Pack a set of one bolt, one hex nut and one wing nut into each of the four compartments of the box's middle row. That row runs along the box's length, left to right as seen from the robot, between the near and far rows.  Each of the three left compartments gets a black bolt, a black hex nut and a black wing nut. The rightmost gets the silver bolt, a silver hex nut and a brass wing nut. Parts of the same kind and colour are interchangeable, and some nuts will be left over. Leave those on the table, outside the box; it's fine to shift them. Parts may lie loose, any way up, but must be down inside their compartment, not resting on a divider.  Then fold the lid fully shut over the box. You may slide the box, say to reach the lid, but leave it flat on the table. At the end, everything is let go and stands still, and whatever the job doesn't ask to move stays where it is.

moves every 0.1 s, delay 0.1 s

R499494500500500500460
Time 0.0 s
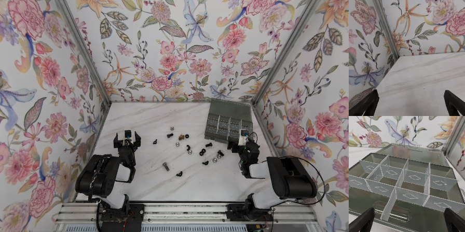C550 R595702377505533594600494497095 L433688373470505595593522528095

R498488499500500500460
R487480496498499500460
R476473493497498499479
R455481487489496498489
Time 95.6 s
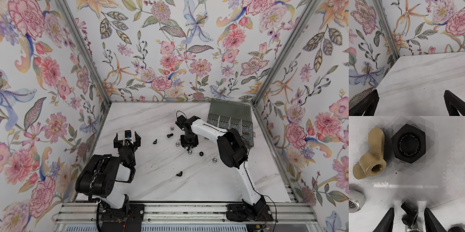C550 R522724370500600499600500504042 L433688373470505595593522528095

hold
hold
hold
R500500500500501500460
R500499500500501500460
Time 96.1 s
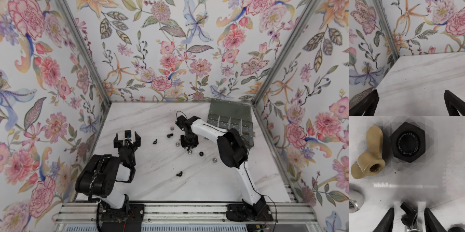C550 R522724370500600499600500504031 L433688373470505595593522528095

R500500500500500500480
R500500500500500500484
R500500500500501500484
R500500500500501500484
R500493500
R500487500
R502470501
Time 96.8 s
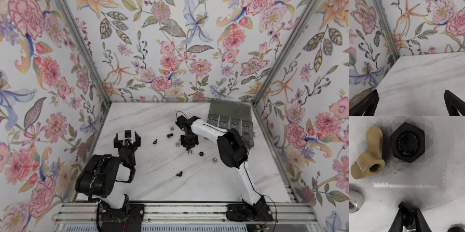C550 R523724369501600499600500504017 L433688373470505595593522528095

R504453502
R515440510501504501490
R528434513501507501490
R551439521500510501490
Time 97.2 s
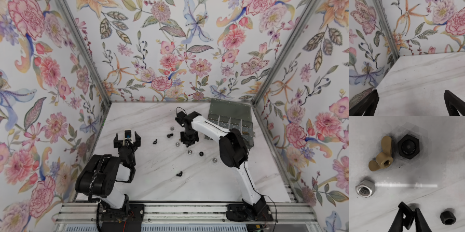C550 R523715371501600499600499502017 L433688373470505595593522528095

R565443526500511500490
R573455529501510501490
R574464530502509501490
R573473530503508501490
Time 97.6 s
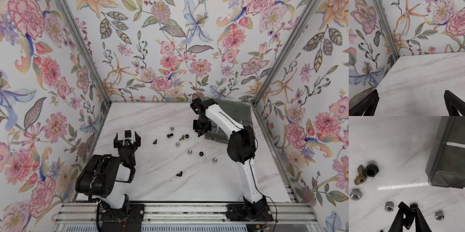C550 R543703383500600499599499487017 L433688373470505595593522528095

R571475533505507502490
R568480536507506502490
R566489536507506501490
R553503530504503500490
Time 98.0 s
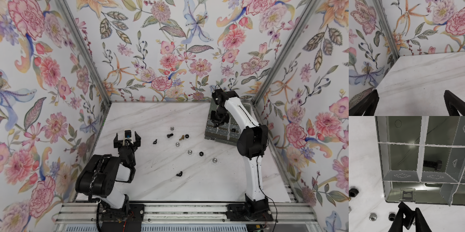C550 R568697395499600505597502475017 L433688373470505595593522528095

R542513524
R523520515500498500490
R510523510500497500490
R501526507500497500490
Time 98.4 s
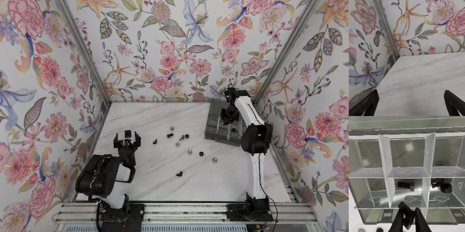C550 R583702401500600504596502471017 L433688373470505595593522528095

R499530506499498500490
R498532506
R498532505499499500490
R498526504
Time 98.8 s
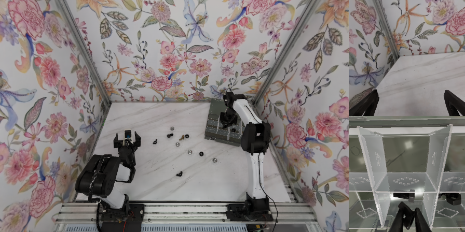C550 R583712400500600501596500472017 L433688373470505595593522528095

R498519506501499501490
R498510505
R498504506
R498502505
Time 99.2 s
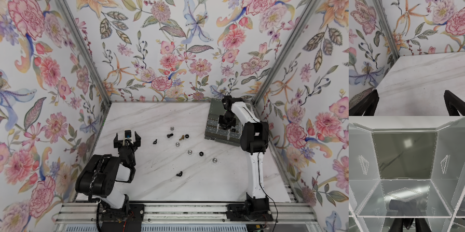C550 R583718401500600500596500472017 L433688373470505595593522528095

R498501503
R498501503
R498501502
R498501502
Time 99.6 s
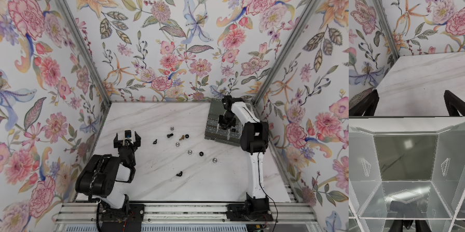C550 R583718401500600500596500472017 L433688373470505595593522528095

R498501502
R498501501
hold
hold
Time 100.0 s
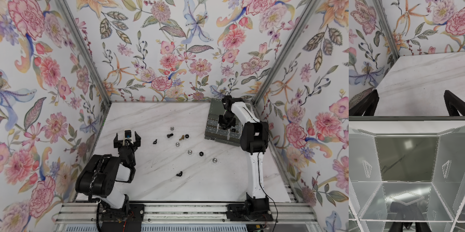C550 R583718401500600501596500472017 L433688373470505595593522528095

R499500500500500500514
R499500500500500500509
R499500500500500500507
hold
hold
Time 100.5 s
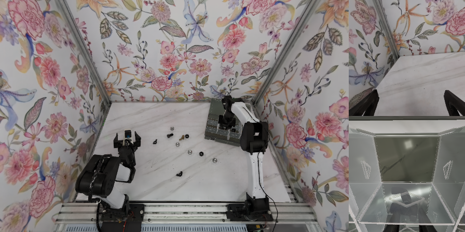C550 R583718401500600501596500472026 L433688373470505595593522528095

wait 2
R500492500
R500486500
R500468500502500500500
R500453499503500500500
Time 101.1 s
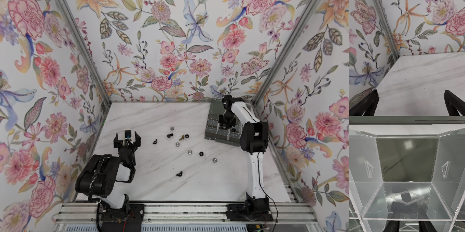C550 R583716402500600502596501472026 L433688373470505595593522528095

R496445492503494500500
R492441484502488500500
R482452471500478499517
R473457463499472498517
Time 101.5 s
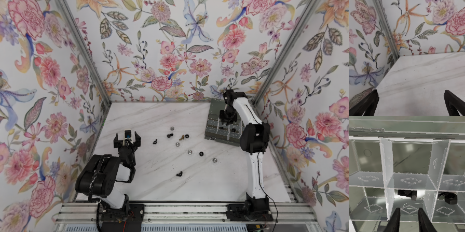C550 R581705402500600504598501479029 L433688373470505595593522528095

R462474452498463498510
R456491447497457498500
R454505445498452498500
R453510452501451500500
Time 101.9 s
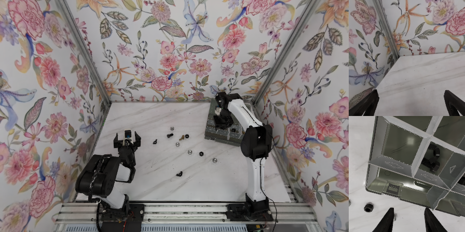C550 R568701385501600497599500516043 L433688373470505595593522528095

R452510457504450501500
R452508460506450502500
R456506465507457503500
R461504469506465503500
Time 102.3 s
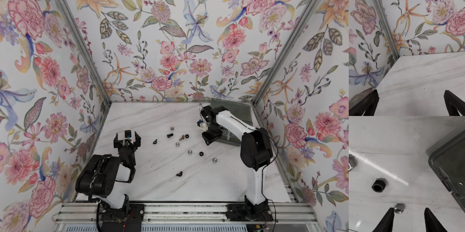C550 R551709366503600493578502562043 L433688373470505595593522528095

R472500481506478503500
R481497489506488503500
R492493497505495503500
R498491500505499502500
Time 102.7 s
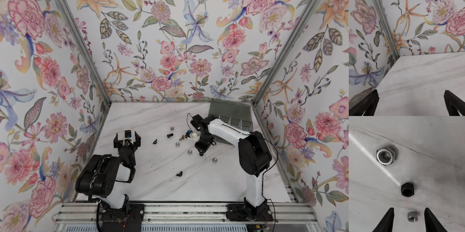C550 R541712357503600495560502580043 L433688373470505595593522528095

R501489502504500502500
R502489501504500502500
R502489501503500502500
R503489500503500501500
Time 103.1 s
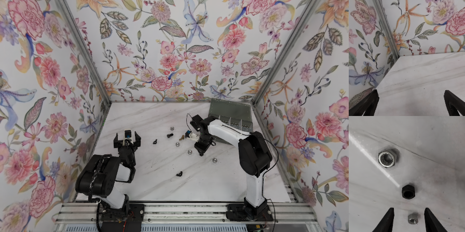C550 R541712358502600497560501580043 L433688373470505595593522528095

R502491501
R502495500
R502499499
R502501499
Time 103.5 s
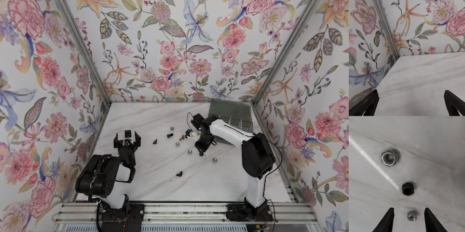C550 R540710358500600499559500580043 L433688373470505595593522528095

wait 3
R501506499
R501511498499499500500
R501522499500496500500
R499531502501494500500
R497532504501495501500
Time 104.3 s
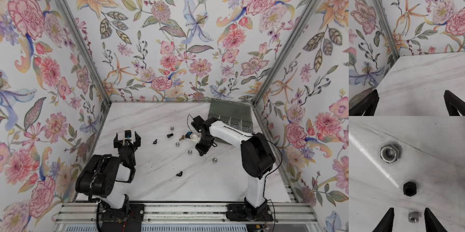C550 R542713356502600497558501582043 L433688373470505595593522528095

R496531507502496501500
R496527507
R496524506
R497517505
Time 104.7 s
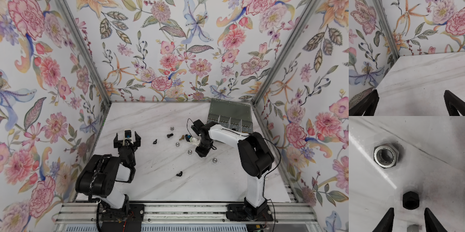C550 R542720356501600499554500584043 L433688373470505595593522528095

R497513505
R498511503
R499511502
R500511501
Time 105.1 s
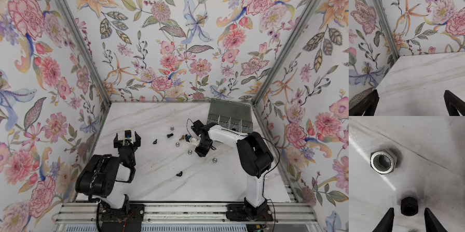C550 R541721357500600500554500584043 L433688373470505595593522528095

R500511501
R500509500
R500505500
hold
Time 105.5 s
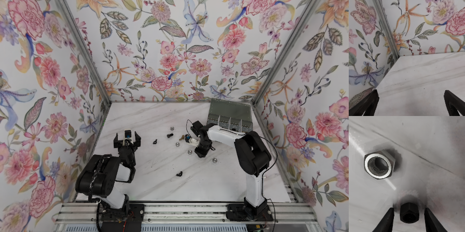C550 R541723357501600499554500584043 L433688373470505595593522528095

hold
hold
hold
R500500499499500500460
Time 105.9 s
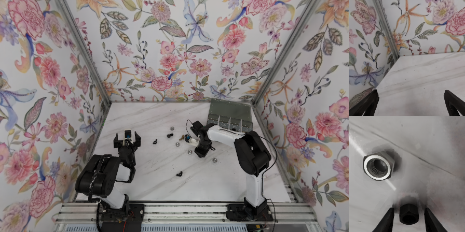C550 R541724357501600499554500584043 L433688373470505595593522528095

R500500500499500500460
R500500499499500500479
R500500500499500500478
R500500500499500500478
R500494500
R501489500
R502473501500503500490
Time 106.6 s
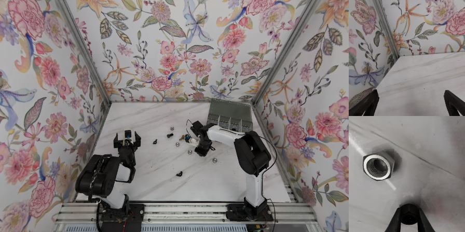C550 R541724357501600499554500584023 L433688373470505595593522528095

R502458504501506500490
R509445512502516501490
R517437518502526502490
R531439528502538502490
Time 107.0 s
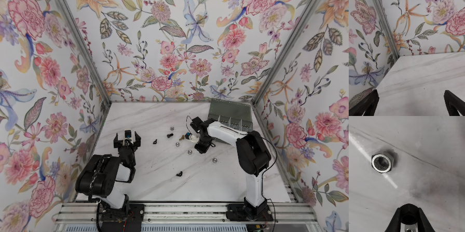C550 R541715360502600498559501581023 L433688373470505595593522528095

R540444534501544501490
R547458539501548501490
R549473540499549501490
R550489540497549501490
